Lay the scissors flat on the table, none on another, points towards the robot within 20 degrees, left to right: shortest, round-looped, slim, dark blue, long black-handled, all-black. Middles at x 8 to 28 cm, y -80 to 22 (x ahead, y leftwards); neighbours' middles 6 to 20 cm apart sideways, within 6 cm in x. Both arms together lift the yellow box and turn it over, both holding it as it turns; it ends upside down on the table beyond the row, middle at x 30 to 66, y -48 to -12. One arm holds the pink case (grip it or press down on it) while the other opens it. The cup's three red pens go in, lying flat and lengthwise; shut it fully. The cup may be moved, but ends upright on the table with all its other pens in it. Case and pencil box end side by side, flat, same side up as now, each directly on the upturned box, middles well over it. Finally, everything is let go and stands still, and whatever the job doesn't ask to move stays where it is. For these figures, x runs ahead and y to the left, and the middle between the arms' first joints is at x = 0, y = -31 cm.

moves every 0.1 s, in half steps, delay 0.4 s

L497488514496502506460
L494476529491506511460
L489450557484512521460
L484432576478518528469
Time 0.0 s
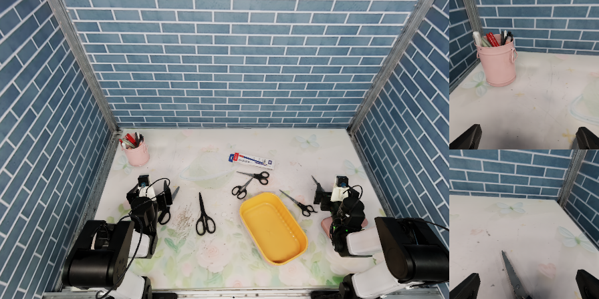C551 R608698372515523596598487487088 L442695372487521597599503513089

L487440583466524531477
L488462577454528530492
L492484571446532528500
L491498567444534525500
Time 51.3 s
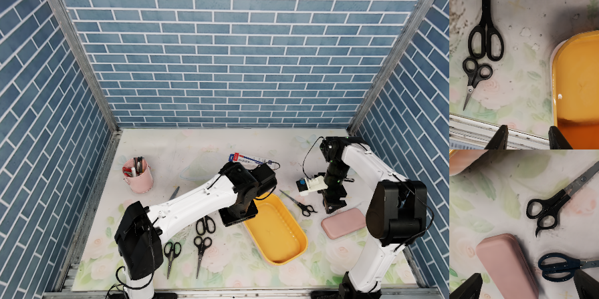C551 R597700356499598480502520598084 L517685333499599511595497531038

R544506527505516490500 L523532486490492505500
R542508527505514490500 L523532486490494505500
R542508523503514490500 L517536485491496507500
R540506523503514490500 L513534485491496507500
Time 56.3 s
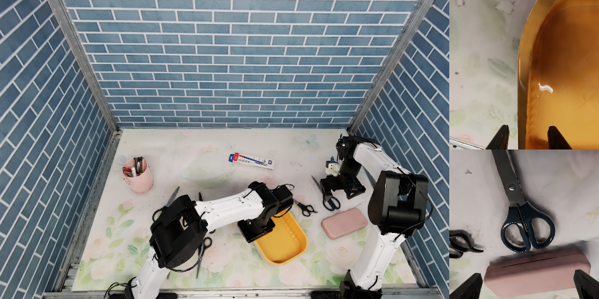C551 R613707363502598482600499508084 L531710329499600499590501544035

L502496502500500498492
L502496502500500498492
L502496502500500498492
L502496502500500500492
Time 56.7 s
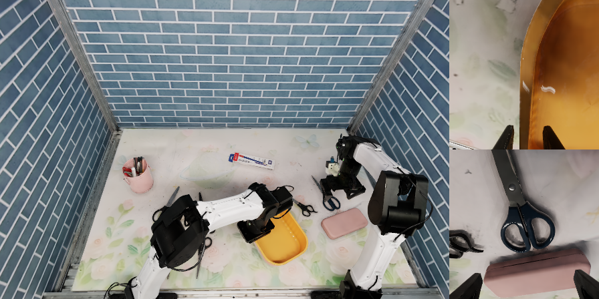C551 R613707363502598482600499508084 L531712329499600499590502544025

L502496502500500500493
L502496502500500500495
L502496502500500498495
L500498500500500500495
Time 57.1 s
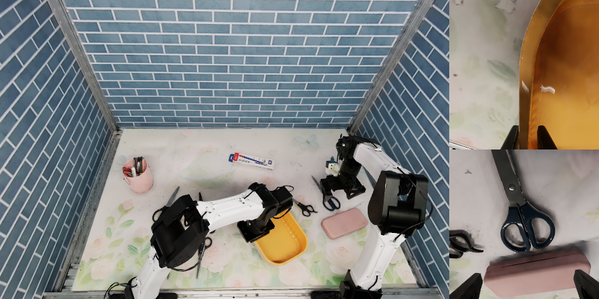C551 R613707363502598482600499508084 L531712329499600499590502544015

L500500500500500500495
L496502498500500502495
L492504497500500502495
L492504497498500502506
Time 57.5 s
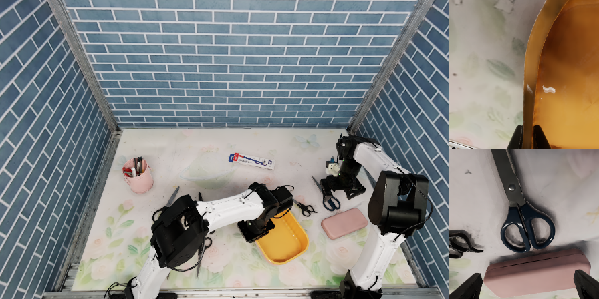C551 R613707363502598482600499508084 L532711329500600499590501544008

L492504497
L492504497
L492504495
L492504495
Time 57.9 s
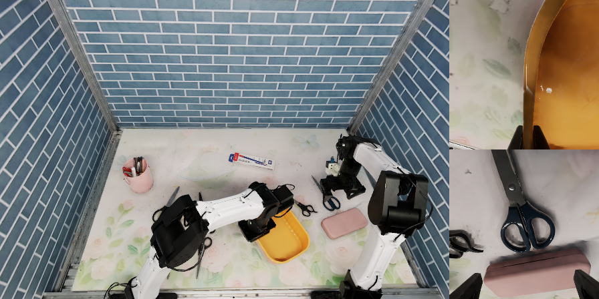C551 R613707363502598482600499508084 L532711329501600499590500544007

L492504495
L494502494
L494502494
L494502496
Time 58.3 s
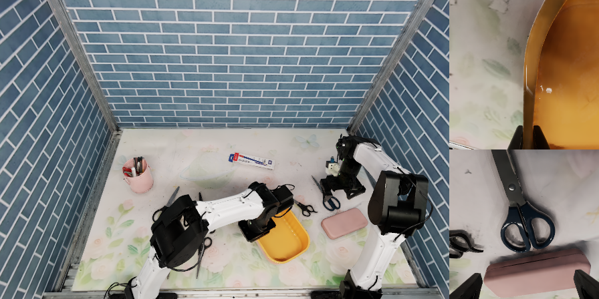C551 R613707363502598482600499508084 L532711329501600500590499544007

L494502496
L494502496
L494502494
L494502496
L494502496
L494502496
L494502496
L494502496
L494502496
L496502494
L494502494
L494502496
L494502496
L494502496
L496502496
L494502496
L496470496
L496438496
L485434519500506502500
L486444547504510494500
L484456576509518487500
L482462596511520481500
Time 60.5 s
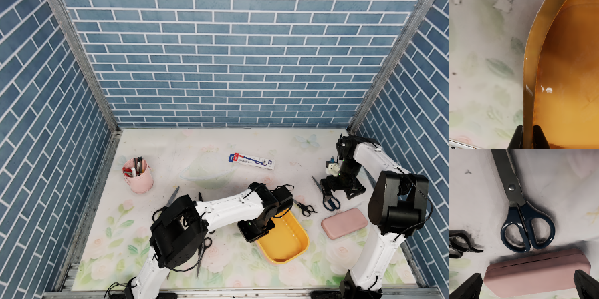C551 R613707363502598482600499508084 L531710328498600498590502544007

L484460604514522479500
L487462607516526479500
L491464609518528478500
L495466613520528476500
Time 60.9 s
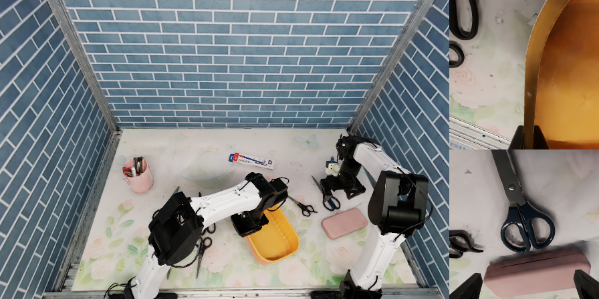C551 R613707363502598482600499508084 L523705331491599492591512539006

L497474619522530476500
L496482623522530476500
L496484625524530476500
L494490627526530478500
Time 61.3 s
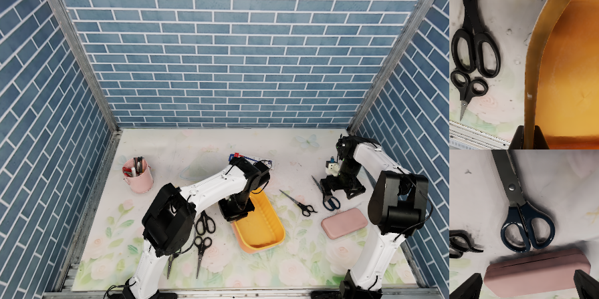C551 R613707363502598482600499508084 L513703341490599489594513530006

L492494627526530478500
L492496625526530480500
L504494606527524482500
L508494600527522484500
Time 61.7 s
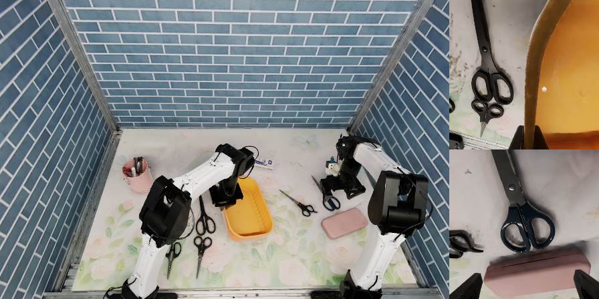C551 R613707363502598482600499508084 L505703352492599487597511520006

L510494596527520484500
L508496598527516484500
L511494589529512484500
L516502577529508486500
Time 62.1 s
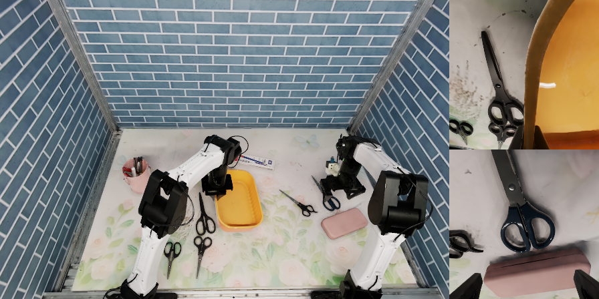C551 R613707363502598482600499508084 L499704362493599487599508509006

L524506568529504488500
L527512566529502488500
L527516566529502488500
L525520564529500488500
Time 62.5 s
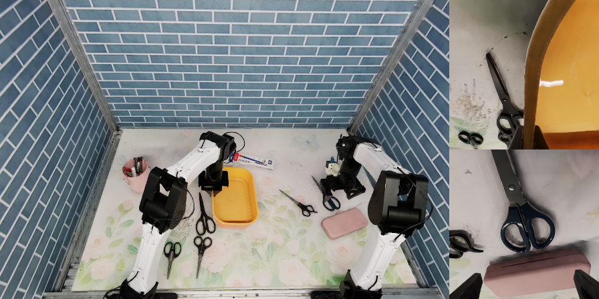C551 R613707363502598482600499508084 L497706367495599486600506501006

L525516562529500488500
L525516562527500490500
L525514562529500490500
L525514564529500492500
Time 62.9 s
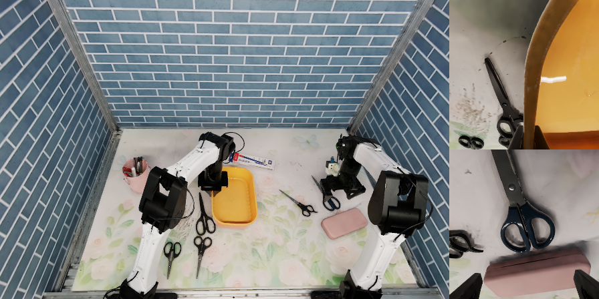C551 R613707363502598482600499508084 L497707367495599486600505500006

L523512564529500492500
L521506565529500492500
L521506565530500494528
L521506565530500494528
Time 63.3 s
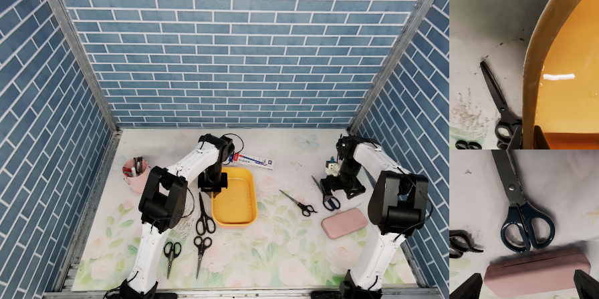C551 R613707363502598482600499508084 L497710367497599486600503500007

L525502566531500491518
L527494566531498487500
L529490558527498488500
L526490548523498488500
